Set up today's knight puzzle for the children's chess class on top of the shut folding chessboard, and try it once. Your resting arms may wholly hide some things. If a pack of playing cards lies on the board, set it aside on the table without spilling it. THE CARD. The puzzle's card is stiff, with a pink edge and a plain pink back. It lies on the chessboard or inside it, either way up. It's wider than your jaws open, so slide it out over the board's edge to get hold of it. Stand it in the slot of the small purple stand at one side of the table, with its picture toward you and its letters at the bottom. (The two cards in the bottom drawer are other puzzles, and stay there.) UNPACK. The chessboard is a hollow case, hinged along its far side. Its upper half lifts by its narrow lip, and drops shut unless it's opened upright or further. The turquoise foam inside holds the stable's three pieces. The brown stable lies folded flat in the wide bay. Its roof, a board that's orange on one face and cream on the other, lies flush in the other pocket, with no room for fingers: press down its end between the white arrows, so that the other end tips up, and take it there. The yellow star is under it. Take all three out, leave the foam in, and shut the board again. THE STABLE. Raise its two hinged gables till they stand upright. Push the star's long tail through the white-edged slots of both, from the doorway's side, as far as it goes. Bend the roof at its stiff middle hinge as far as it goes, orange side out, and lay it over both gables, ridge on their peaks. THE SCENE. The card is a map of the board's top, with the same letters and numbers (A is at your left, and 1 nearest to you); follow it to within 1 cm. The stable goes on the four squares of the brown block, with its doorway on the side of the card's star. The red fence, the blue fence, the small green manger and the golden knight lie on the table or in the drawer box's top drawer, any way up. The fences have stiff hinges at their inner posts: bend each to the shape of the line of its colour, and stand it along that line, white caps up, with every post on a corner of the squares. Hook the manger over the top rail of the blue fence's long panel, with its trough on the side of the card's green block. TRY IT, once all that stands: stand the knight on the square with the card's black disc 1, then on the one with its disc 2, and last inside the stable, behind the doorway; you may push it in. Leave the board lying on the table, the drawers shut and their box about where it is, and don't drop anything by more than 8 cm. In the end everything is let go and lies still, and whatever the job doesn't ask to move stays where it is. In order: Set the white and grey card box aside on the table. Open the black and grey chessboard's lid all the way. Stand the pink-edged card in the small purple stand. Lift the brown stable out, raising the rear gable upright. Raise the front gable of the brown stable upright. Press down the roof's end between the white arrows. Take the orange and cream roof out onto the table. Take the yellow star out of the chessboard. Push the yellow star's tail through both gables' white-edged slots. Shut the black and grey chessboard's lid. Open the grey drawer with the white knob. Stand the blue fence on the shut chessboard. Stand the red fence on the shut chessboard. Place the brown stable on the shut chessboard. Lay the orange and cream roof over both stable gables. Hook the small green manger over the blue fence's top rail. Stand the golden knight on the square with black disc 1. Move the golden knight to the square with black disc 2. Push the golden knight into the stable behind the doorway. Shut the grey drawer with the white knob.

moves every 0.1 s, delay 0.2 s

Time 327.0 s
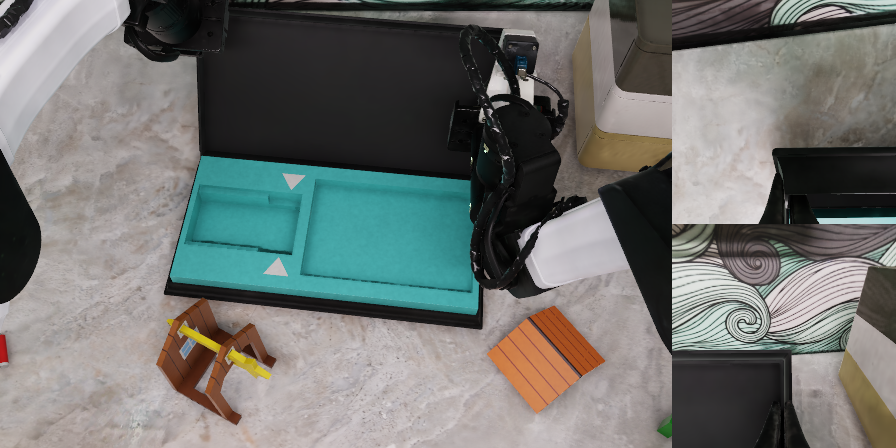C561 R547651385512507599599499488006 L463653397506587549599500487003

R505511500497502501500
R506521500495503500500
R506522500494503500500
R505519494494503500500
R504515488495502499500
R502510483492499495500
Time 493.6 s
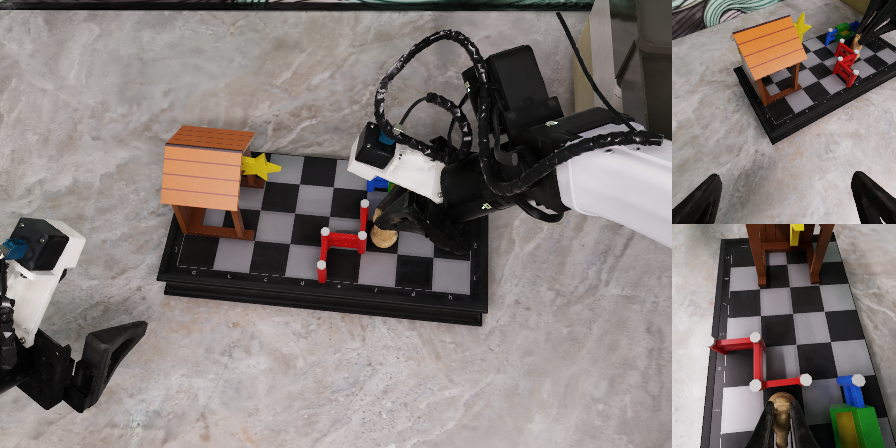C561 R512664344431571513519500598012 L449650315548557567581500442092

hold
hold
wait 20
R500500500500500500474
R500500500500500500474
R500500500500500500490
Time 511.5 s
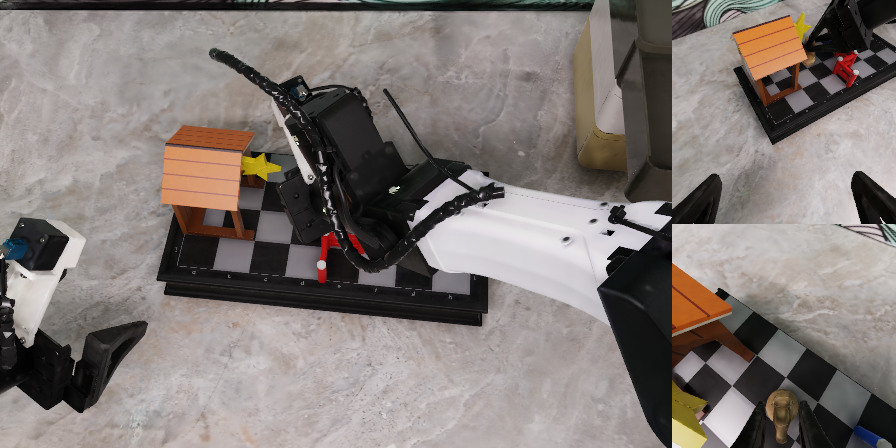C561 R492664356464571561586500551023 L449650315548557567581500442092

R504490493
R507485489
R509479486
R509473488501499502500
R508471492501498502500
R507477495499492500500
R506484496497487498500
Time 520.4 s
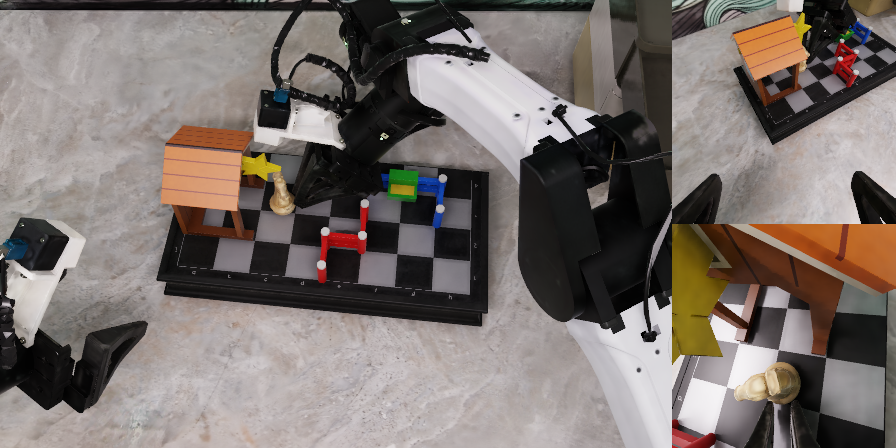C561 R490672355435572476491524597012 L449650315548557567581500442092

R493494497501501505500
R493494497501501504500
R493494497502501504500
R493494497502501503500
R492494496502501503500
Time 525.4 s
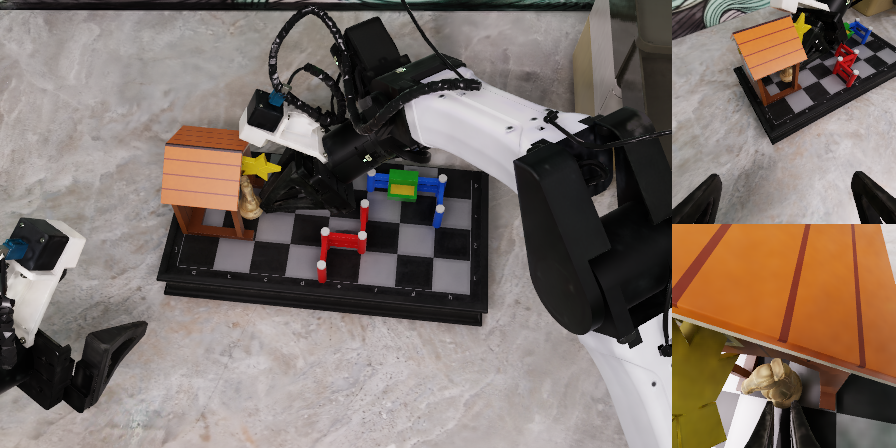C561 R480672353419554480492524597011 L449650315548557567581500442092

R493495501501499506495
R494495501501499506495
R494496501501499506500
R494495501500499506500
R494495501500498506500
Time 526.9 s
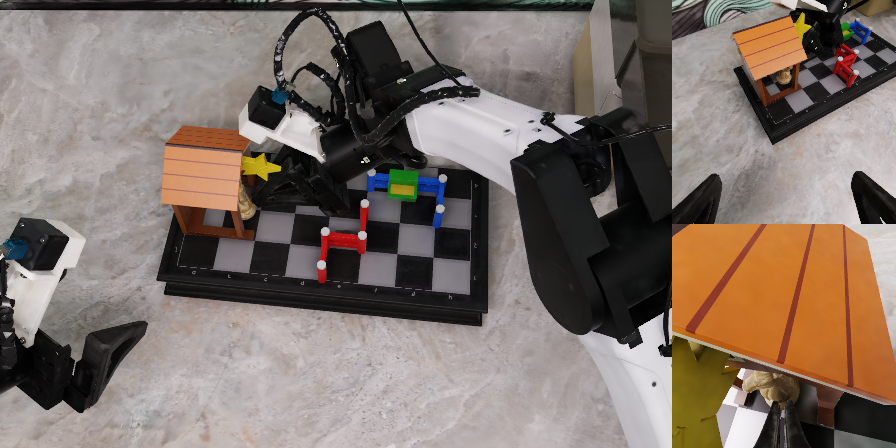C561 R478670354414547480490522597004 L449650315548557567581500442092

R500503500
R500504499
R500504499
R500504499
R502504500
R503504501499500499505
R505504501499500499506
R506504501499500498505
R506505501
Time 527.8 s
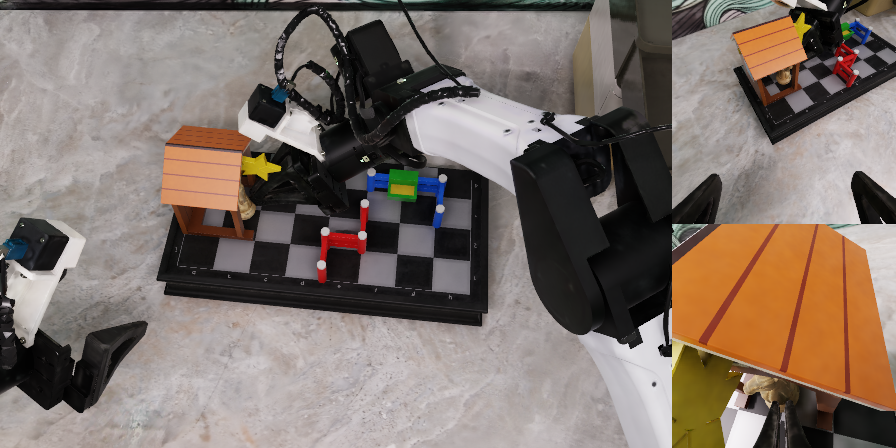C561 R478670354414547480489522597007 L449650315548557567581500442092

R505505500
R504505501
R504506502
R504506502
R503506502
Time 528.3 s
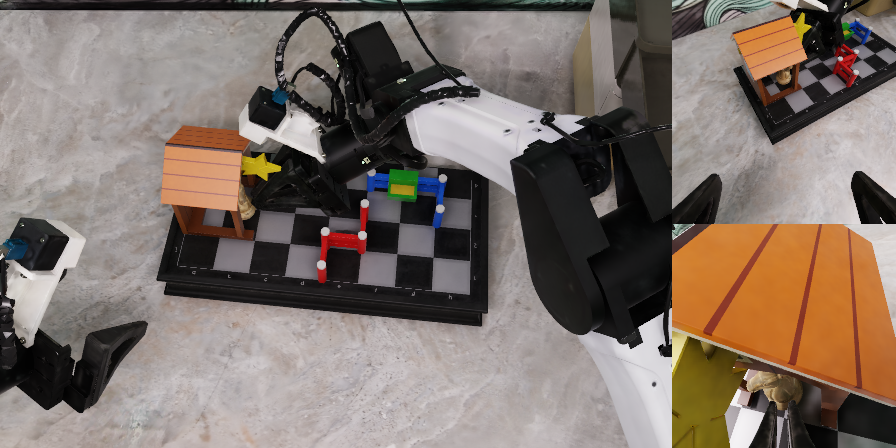C561 R478670353414547479489523597008 L449650315548557567581500442092

R503506502
R503506502
R503506502
R503505502
R502504502
R501502501
R499501501
hold
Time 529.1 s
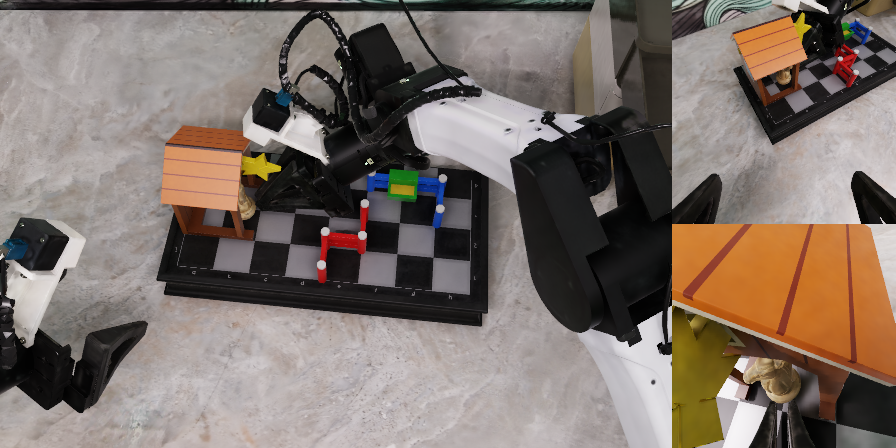C561 R479671354415548479489524597008 L449650315548557567581500442092

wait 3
R499500500
R498500500
R497500500
R497499500
R497499500
R496499500
R495499500501500501500
R495499500
R494499500
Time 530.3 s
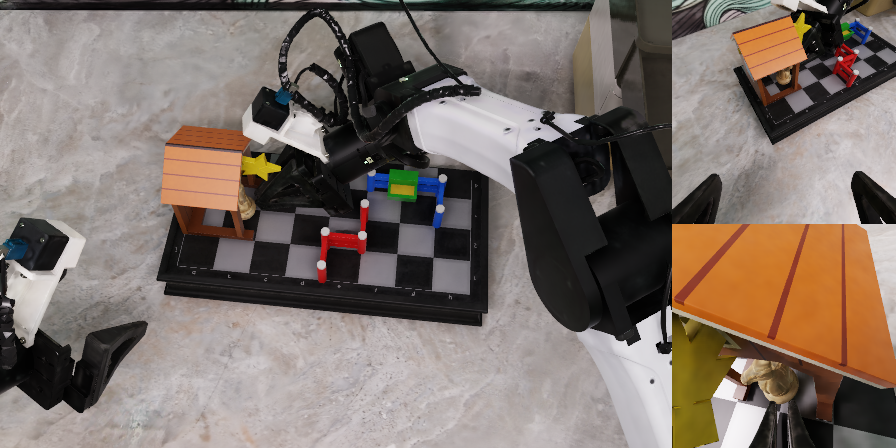C561 R479671354415547479489523597008 L449650315548557567581500442092

R493500499501500502500
R493500498
R493500498500499503500
R494501496
R494501496499499503500
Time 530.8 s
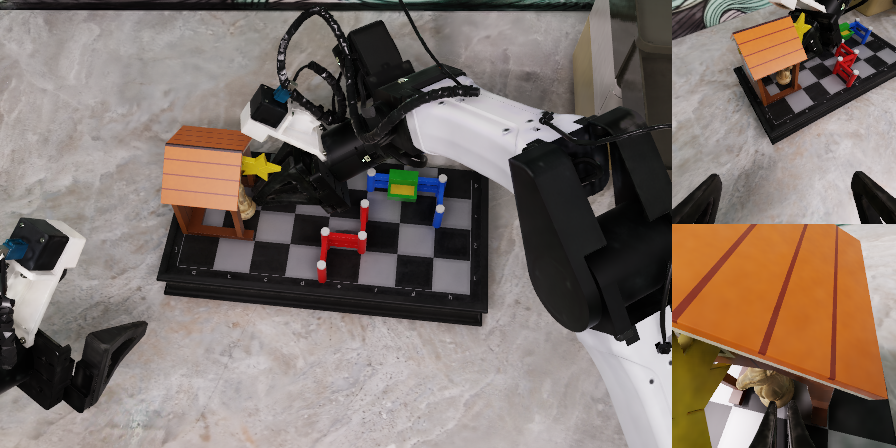C561 R478670355414547480489521597008 L449650315548557567581500442092

R494500495499499503500
R493499495499498503500
R494500493499498503500
R494500493499498503500
R494500493499498504500
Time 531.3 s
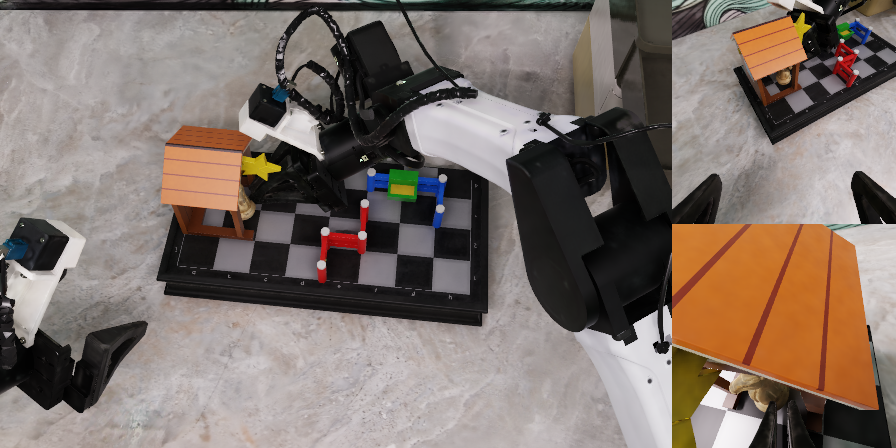C561 R477671356413546481489520597008 L449650315548557567581500442092

R494500493499498504500
R494501492498498503500
R494502492498498503500
R495503491498498502500
R496503492498498502500
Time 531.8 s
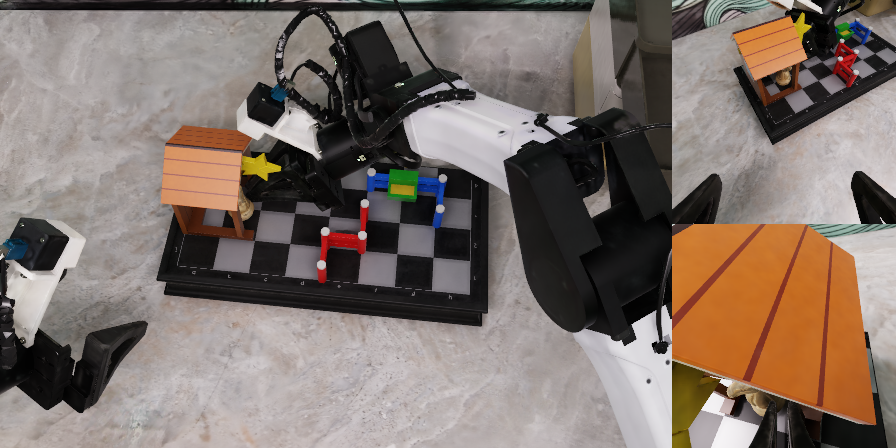C561 R476670356412544481488518598008 L449650315548557567581500442092

R497503491497498502500
R497503492497498502500
R497503492497498502500
R498503493
R498502494
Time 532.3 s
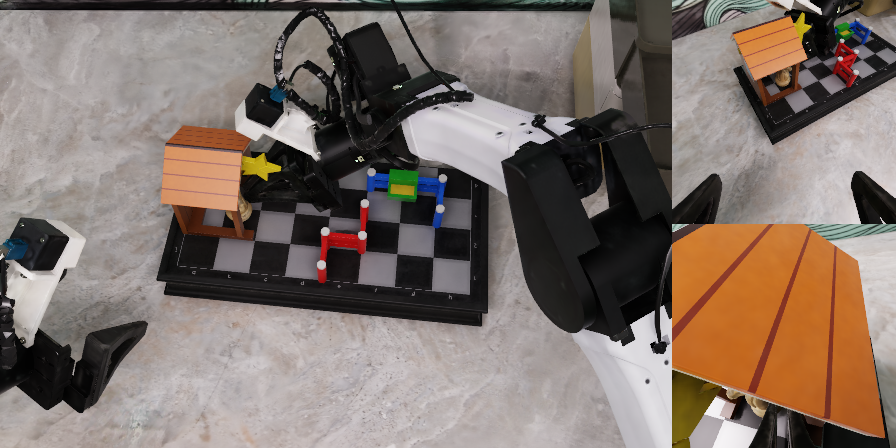C561 R475670355412543480487519597008 L449650315548557567581500442092

R499501497
hold
hold
hold
hold
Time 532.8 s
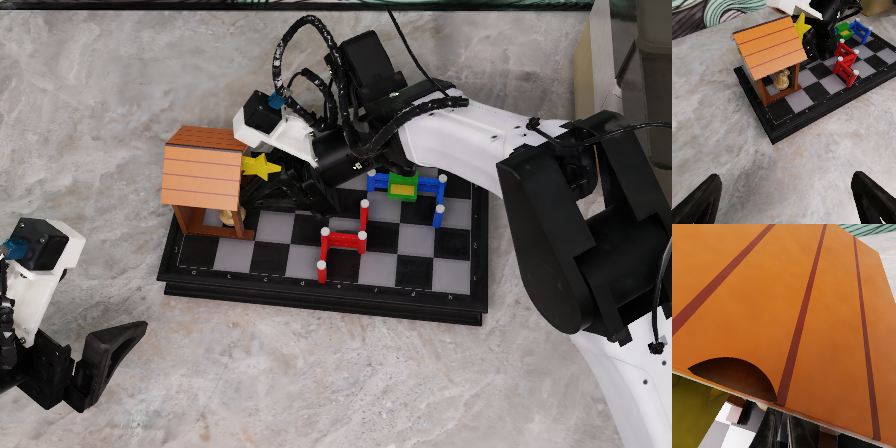C561 R475671354412541478486520597008 L449650315548557567581500442092

R502499501
R504498502500501499500
R505498502
R507497502
R508496502
R508495502
R508493501
R509492502501501499500
R509491502
R510490503
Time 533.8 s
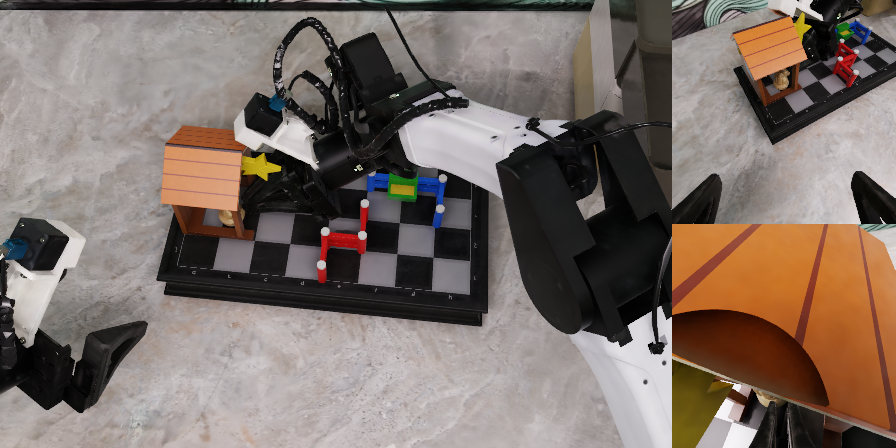C561 R475672353412541477486522597008 L449650315548557567581500442092

R510489503501502498500
R510489504500503498500
R511488505500504497500
R512487506500505496500
R512487507500506496500
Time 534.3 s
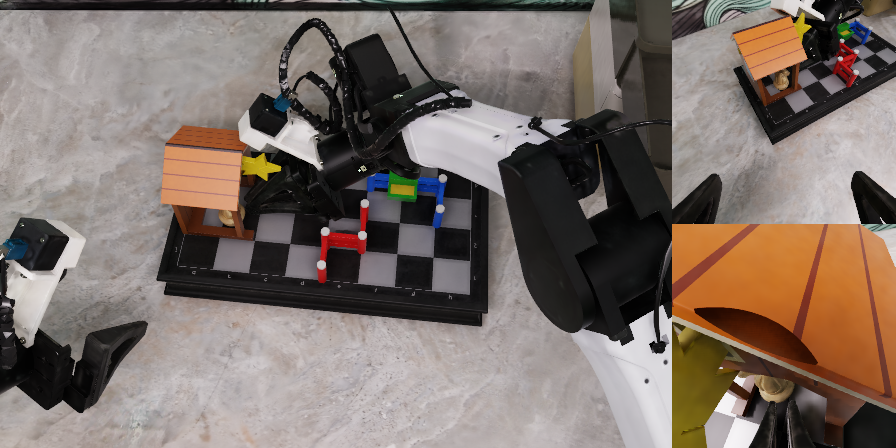C561 R476672353412540477485523596008 L449650315548557567581500442092

R511486507500506496500
R511485508500506496500
R510484510501506496500
R510484510501506495500
R511483511501507495500
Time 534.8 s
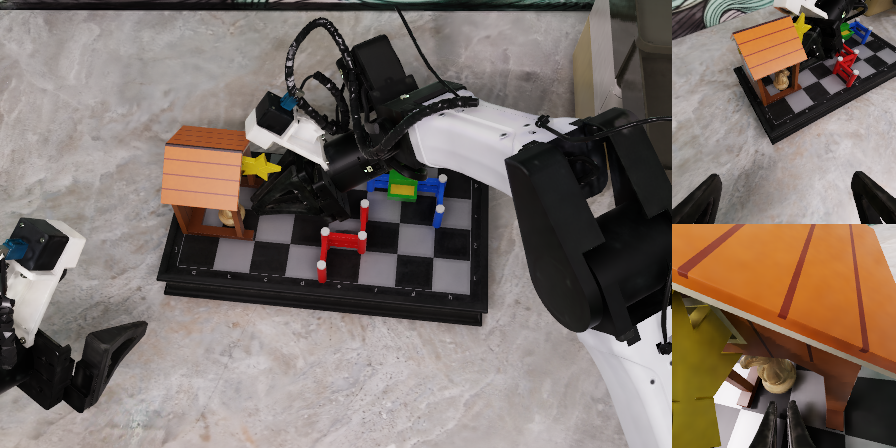C561 R478672353412541478488527596008 L449650315548557567581500442092

R511483511502507495500
R510482511502507496500
R509481512503506497506
R508481514505504498506
R507481516507503499510
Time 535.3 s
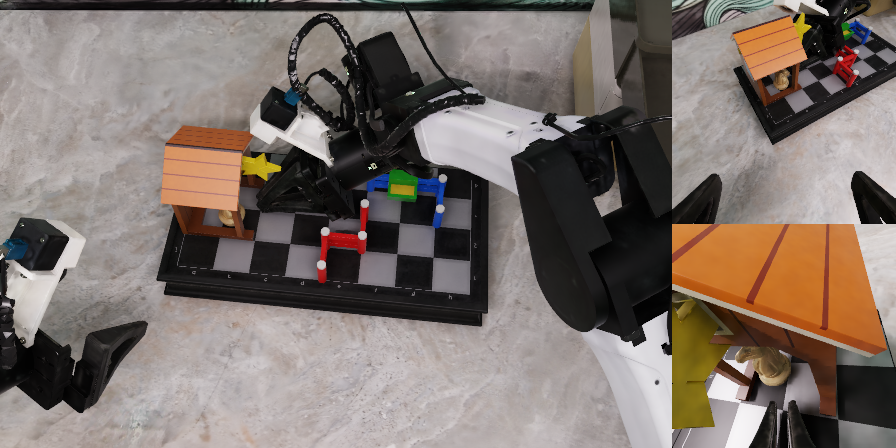C561 R480672354412543480493530595010 L449650315548557567581500442092

R507481518508503500507
R506481520509503500510
R505482520510502501506
R503483519510501501510
R503486518510501501507
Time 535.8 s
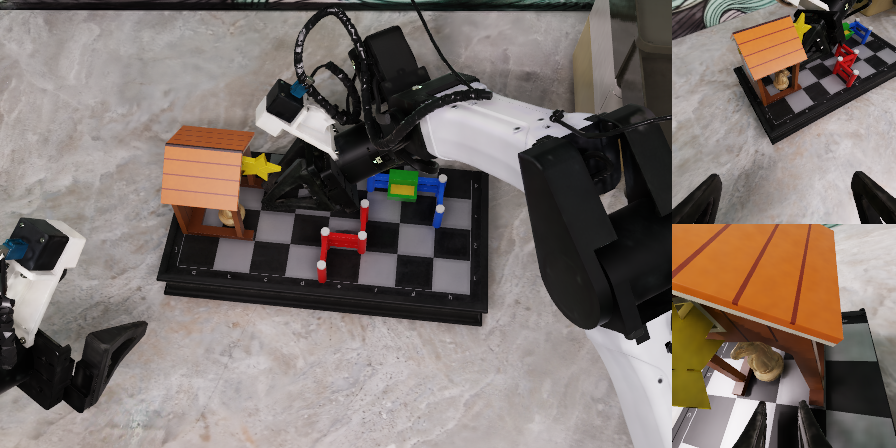C561 R481670356411543482494528596025 L449650315548557567581500442092

R503490516509501500513
R503494513508500500509
R502496512508500500514
R502497512508500500509
R502499511507500500514
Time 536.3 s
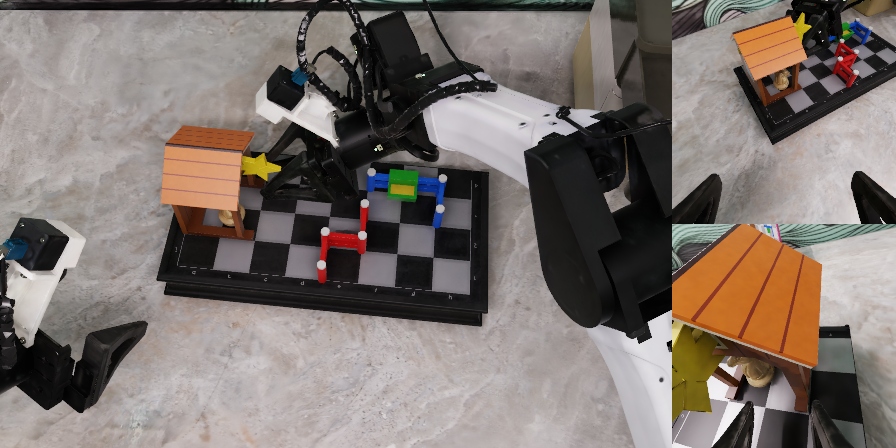C561 R480667359411542484492521597043 L449650315548557567581500442092

R502498511508499500509
R501497512508499500513
R501496511508499500509
R502497510508499500514
R502498508507499500509
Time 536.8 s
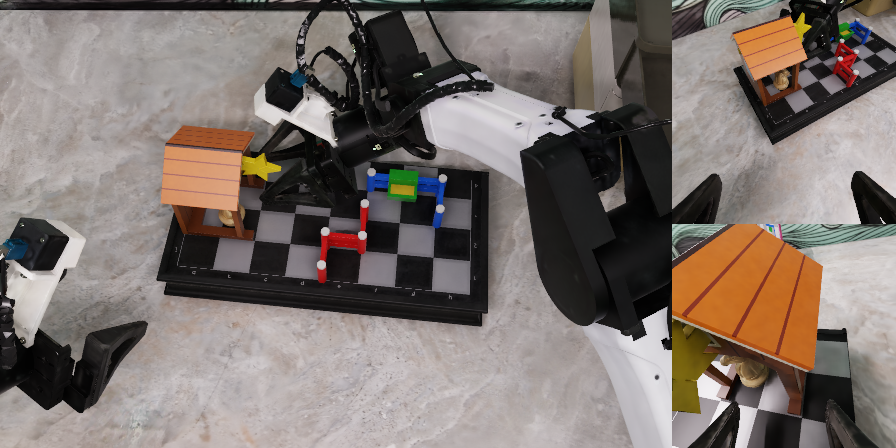C561 R480668360411542484490516598064 L449650315548557567581500442092

R502499508507499500512
R501499508507499500508
R501498507507499500506
R500497507507499500500
R500497507507499500500
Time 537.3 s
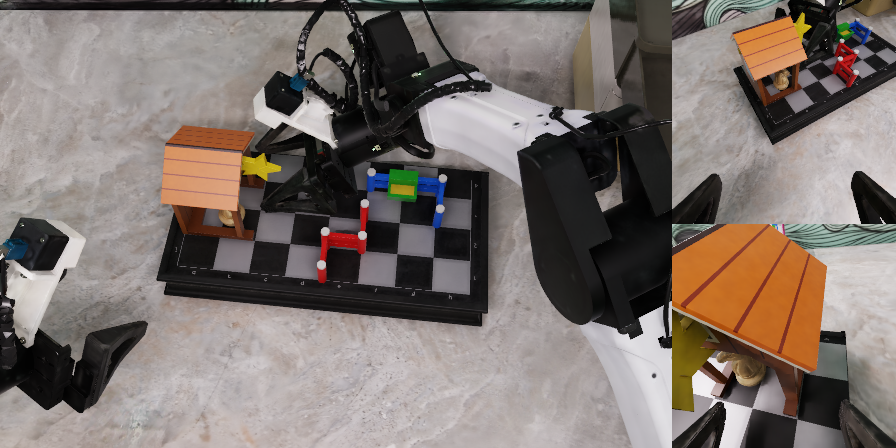C561 R480669360411542484487511599081 L449650315548557567581500442092

R500497507507499500500
R500497507507499500500
R500497506507499500500
R500497506508499500506
R499497505508499500506
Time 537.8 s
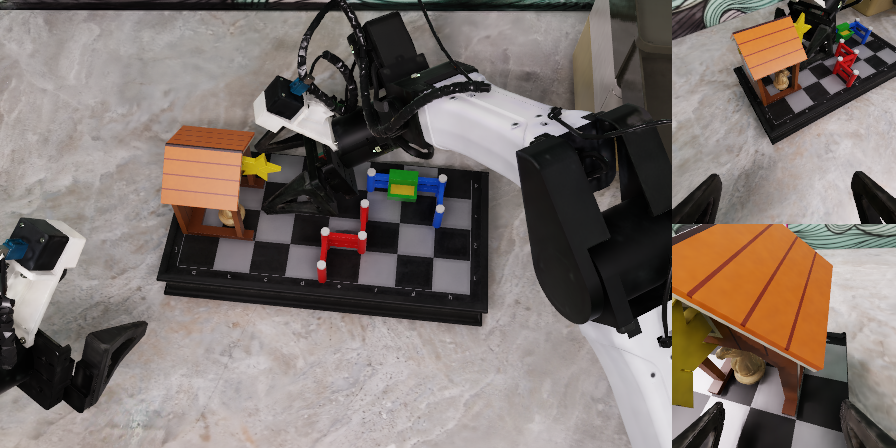C561 R480669360411542484485507599081 L449650315548557567581500442092

R499498505508499499505
R499498504507499499500
R499499503507498499500
R499499503507498499500
R498500502507499499500
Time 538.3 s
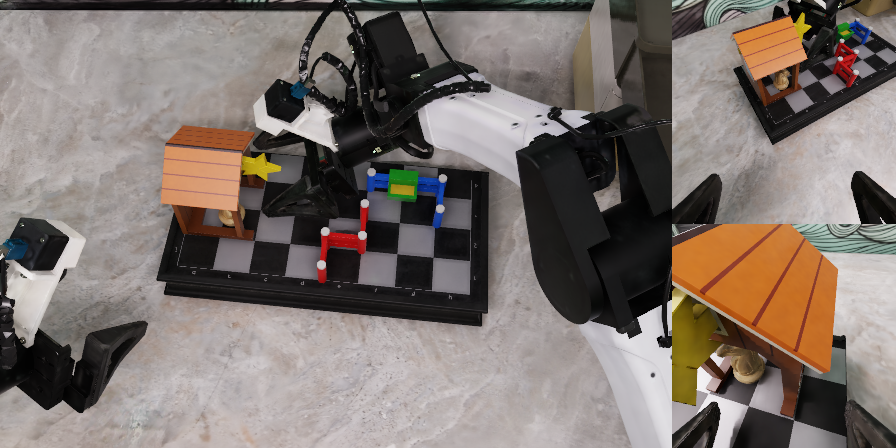C561 R480669360411542484483502599088 L449650315548557567581500442092

R498500502506499499500
R497501502505499499500
R497502502503500499500
R496502503
R496503504502500499500
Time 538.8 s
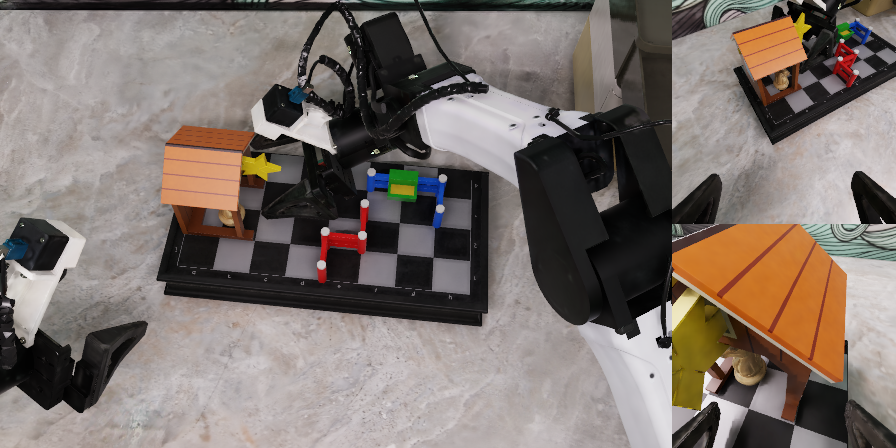C561 R479669360411542483481499598088 L449650315548557567581500442092

R495503504501500500500
R495502504
R495498505501501501500
R494495505
R493495505501500501500
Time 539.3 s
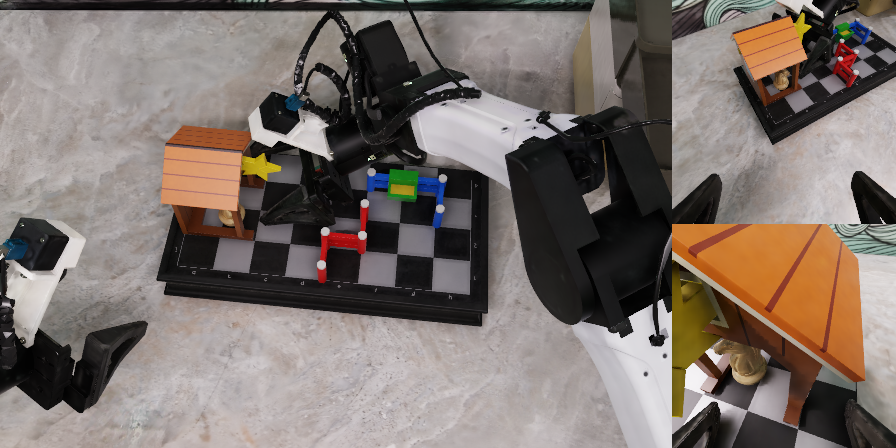C561 R478672359411542482480500598088 L449650315548557567581500442092

R493496504500500501500
R493497504
R494497502499500501500
R495496503
R496496503
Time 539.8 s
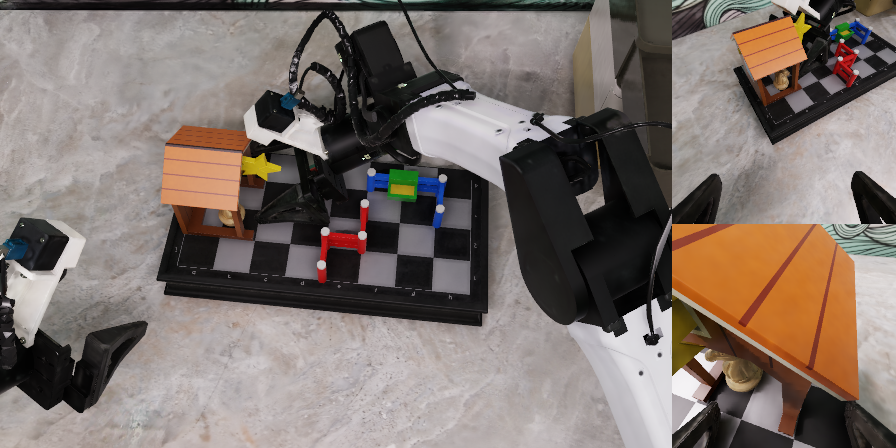C561 R477672360411541482481501598088 L449650315548557567581500442092

R497496503
R497496503
R497496503
R497496503
R499497502
R500498501
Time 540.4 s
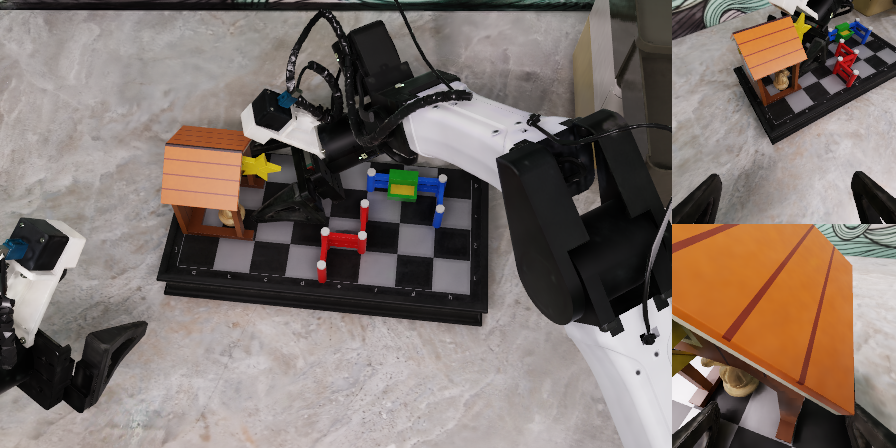C561 R475672360410540482480501598088 L449650315548557567581500442092

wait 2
R500500501
R499500501500500501500
R498500501
R497501501
R497501501500499502500
R496500501
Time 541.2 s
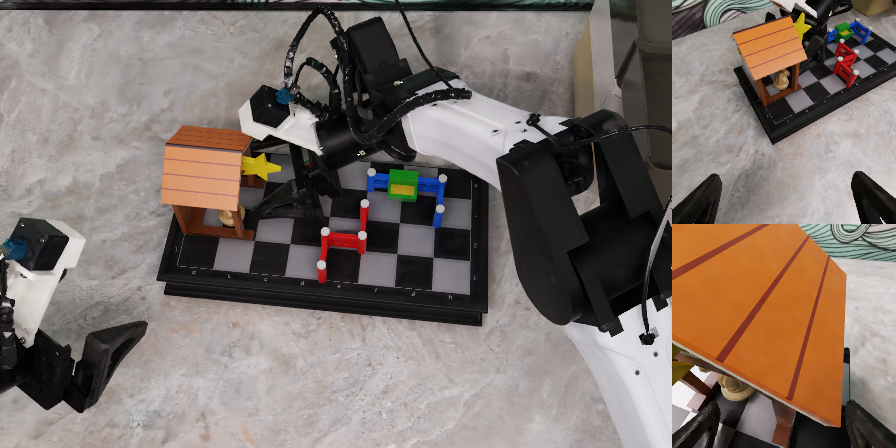C561 R475671361410540482481501598088 L449650315548557567581500442092

R496499501
R495499500
R495498500500498503500
R495498500500498503500
R495499500500499503500
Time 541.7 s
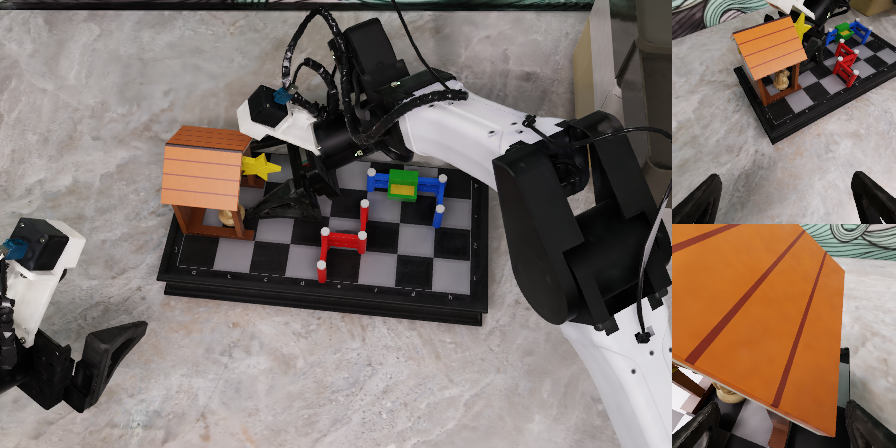C561 R474672361410540482480501598088 L449650315548557567581500442092

R496499499
R496499499500499503500
R496500499500498503500
R496501499500498503500
R496501500
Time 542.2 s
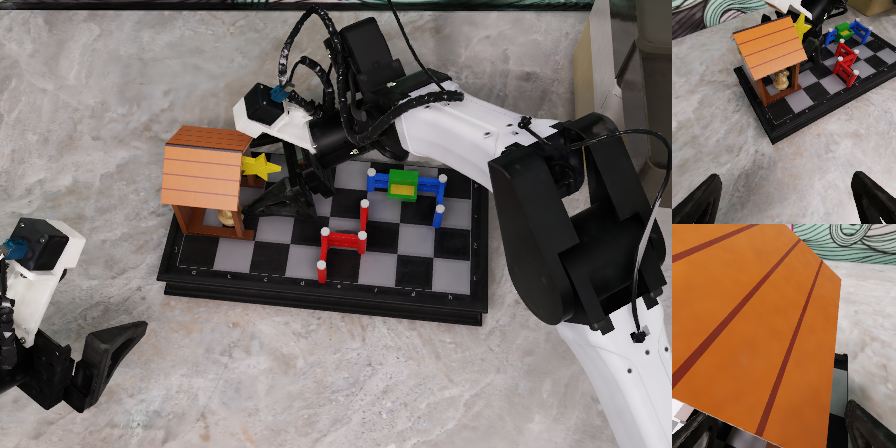C561 R473671361409538481480501598088 L449650315548557567581500442092

R496499499
R497498500
R497498499
R498498500
R498498500
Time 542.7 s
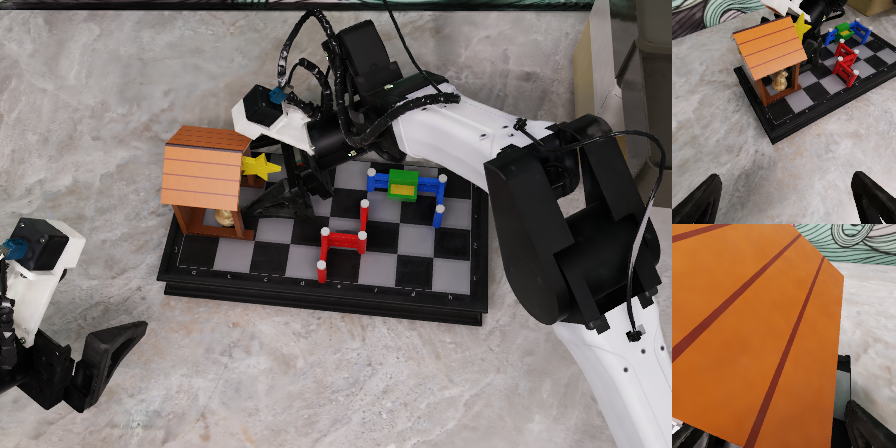C561 R472672361409537480479501598088 L449650315548557567581500442092

R498498500
hold
hold
hold
hold
hold
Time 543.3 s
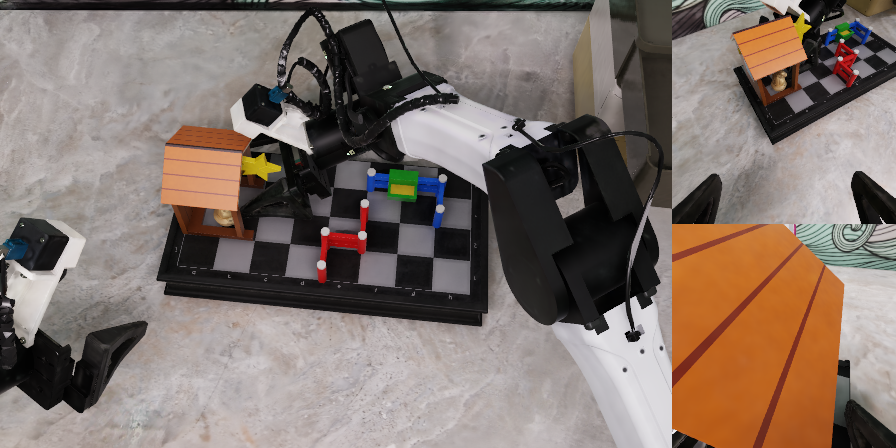C561 R472671361409536480478500598088 L449650315548557567581500442092

R503500501
R505499501500501499500
R507498501
R509497502500502498500
R510496502500502497500
R511496501500502497500
R512495500501502496500
R513493501501503496500
R515490503502503496500
R517487504502504496500
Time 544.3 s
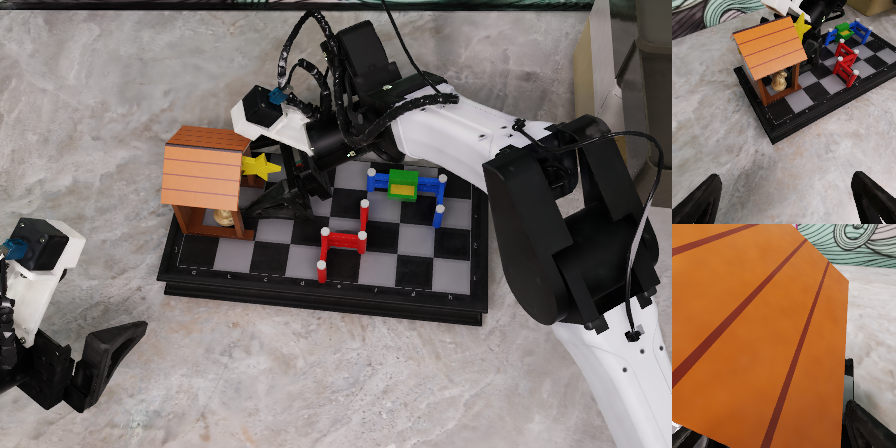C561 R472672361409537479478501598088 L449650315548557567581500442092

R518485505502504495500
R519483505502504495500
R518481506502504495500
R517479506503504495500
R517477506504504495500
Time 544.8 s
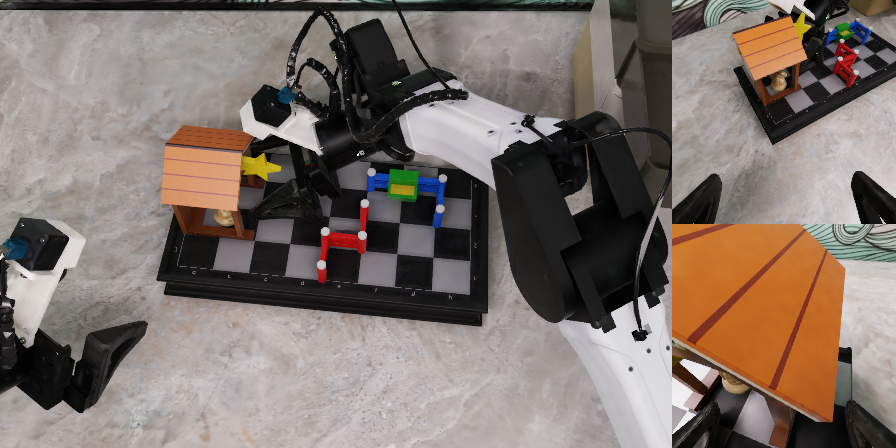C561 R476672361410539480479503598088 L449650315548557567581500442092

R518474507504504496500
R519471507505504496500
R520470508504504496500
R520470507504504496500
R520471507504504496500
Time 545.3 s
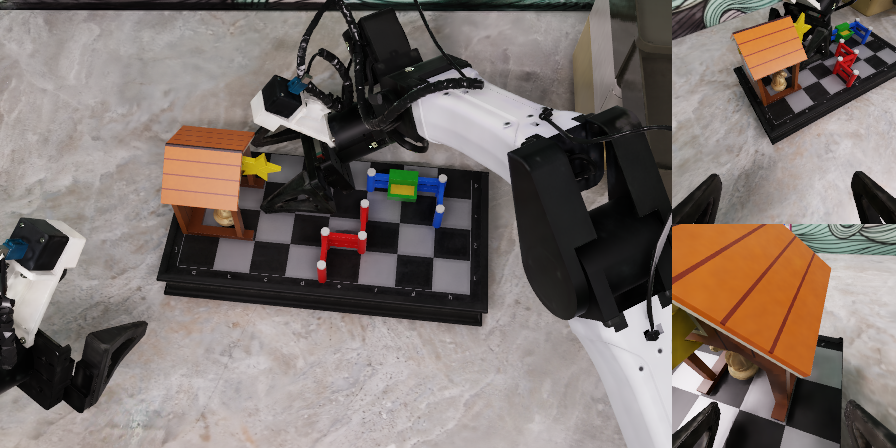C561 R480669362411542482482504598088 L449650315548557567581500442092

R522466507505506496500
R524461506505507496500
R527456504505509496496
R529457502504510496500
R530460500503512495492
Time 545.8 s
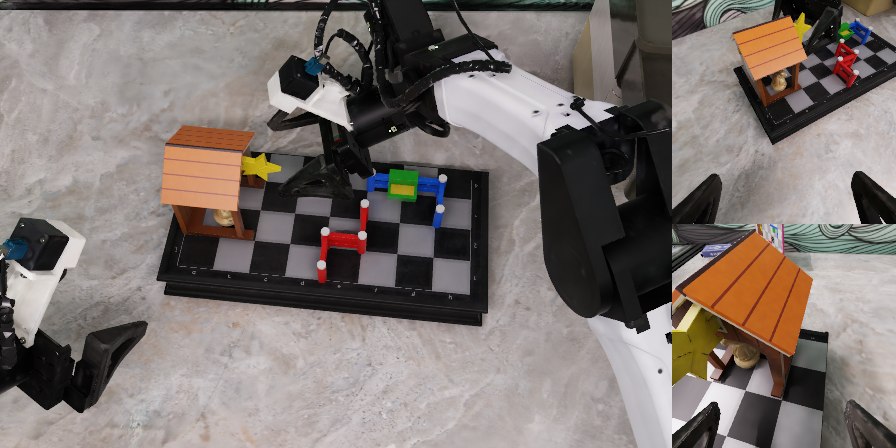C561 R485662364411544487487503599087 L449650315548557567581500442092

R530462500502513495494
R530459496502519495493
R531455492503523494500
R531452489503527494493
R529447492505529495495
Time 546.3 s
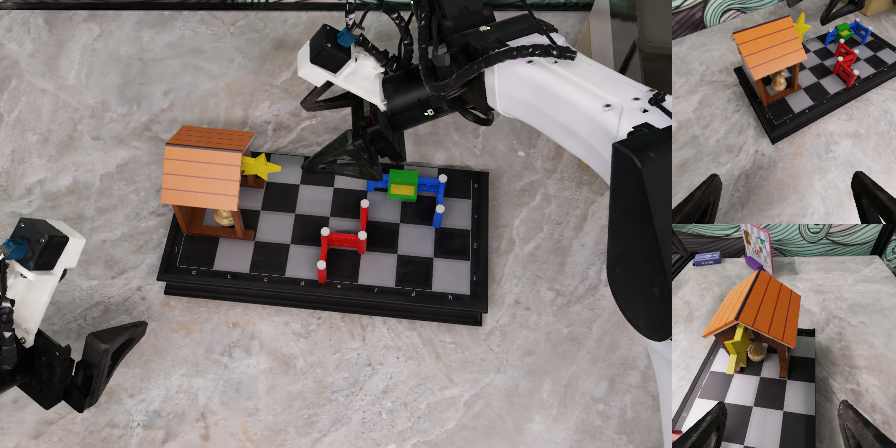C561 R495651360413549499502506600077 L449650315548557567581500442092

R534456486505528496495
R540468479503527496500
R551482471501527496500
R559488469501528497500
R567491470501530497500
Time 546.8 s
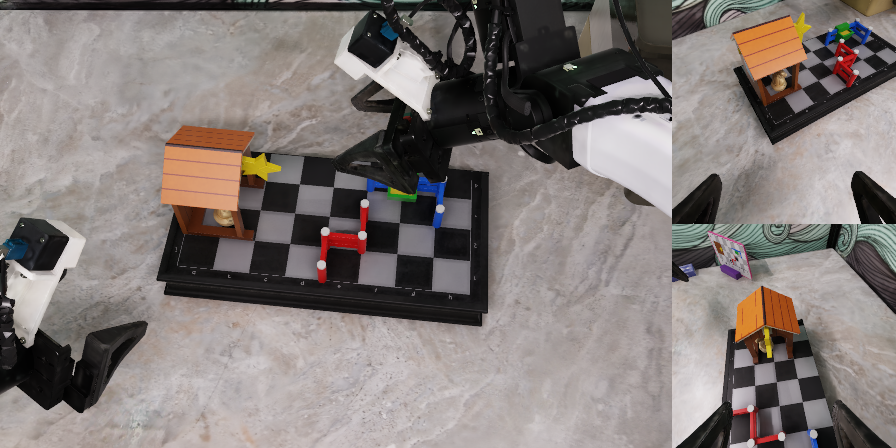C561 R506637349419553523530504595070 L449650315548557567581500442092

R572490474502532497500
R576491476502534497495
R580494475501536496495
R585499473498538496495
R587503471496539495500
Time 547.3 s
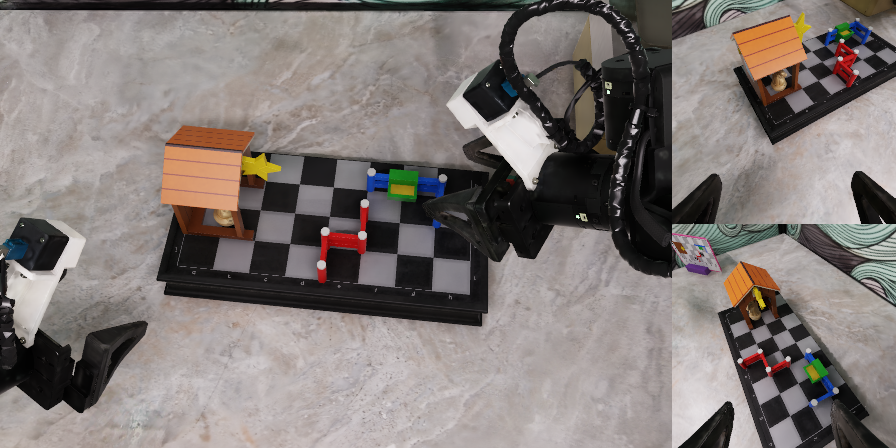C561 R531633334433554551562503579066 L449650315548557567581500442092

R590508471494541495500
R590512471492541495500
R591514473491542496495
R591516474490542496495
R582516481491539496495
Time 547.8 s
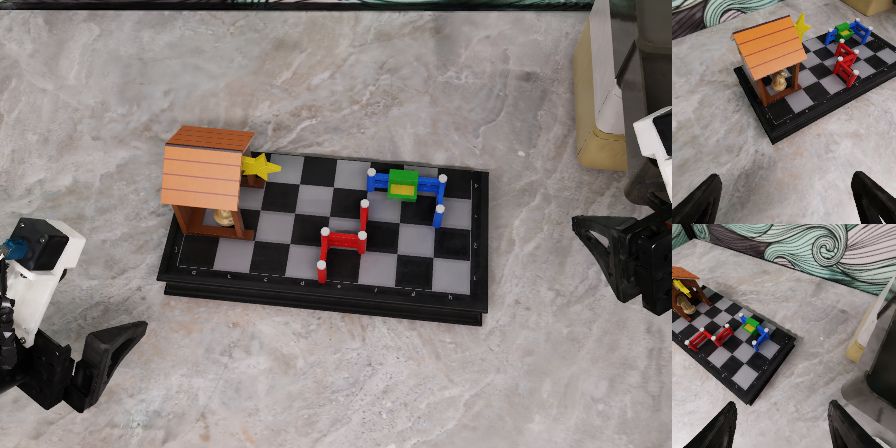C561 R565630325467556576592502538062 L449650315548557567581500442092

R573514486491536497500
R553509498494528497500
R540503507496523496500
R527498511499516496500
R519490512503512495500
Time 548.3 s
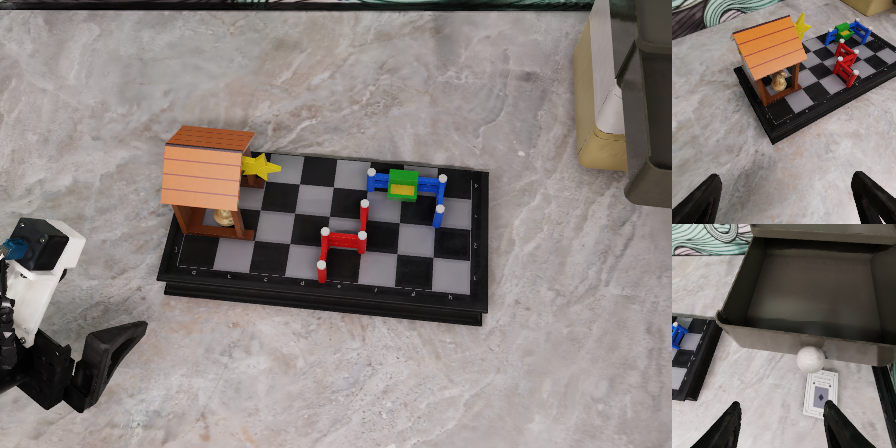C561 R590635322499565576600504498058 L449650315548557567581500442092

R514487507505508494500
R511485504506506494500
R510486502505505494500
R509488501505504495500
R509488501504504495500
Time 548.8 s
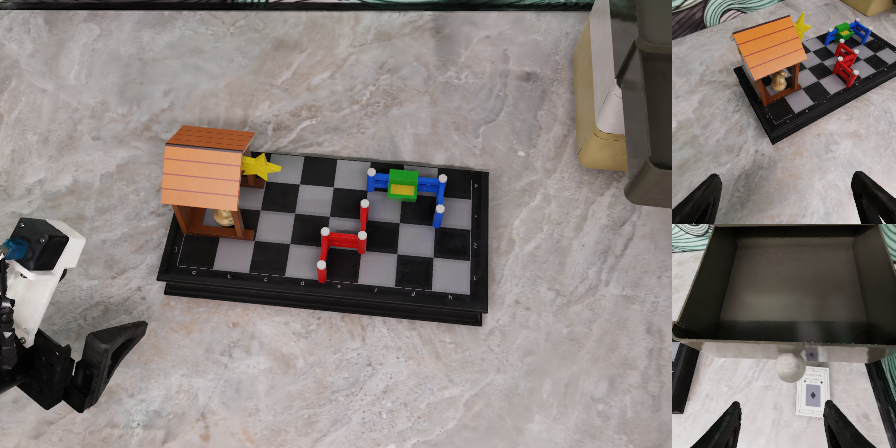C561 R592636324504567574600504491058 L449650315548557567581500442092

R509489501504504495500
R507489501504503496500
R505492500503502497500
R503495500502501498500
R502498500
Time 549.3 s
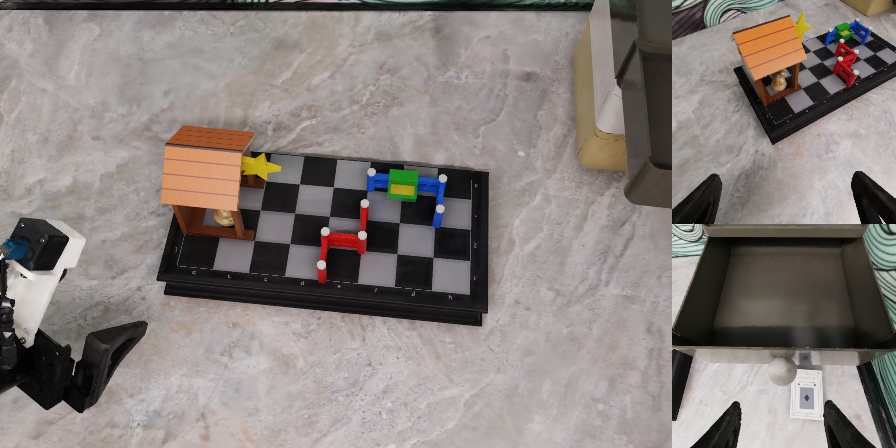C561 R594634325508565576599501489058 L449650315548557567581500442092

hold
hold
hold
R500506504
R500510509
R501518515
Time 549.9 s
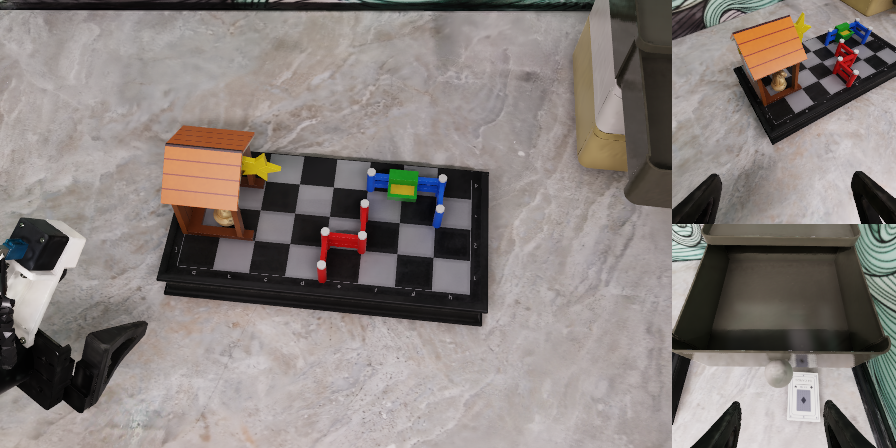C561 R594633325509564576599500488058 L449650315548557567581500442092

R501527519
R500531523
R501529526
R502519535
R503512542
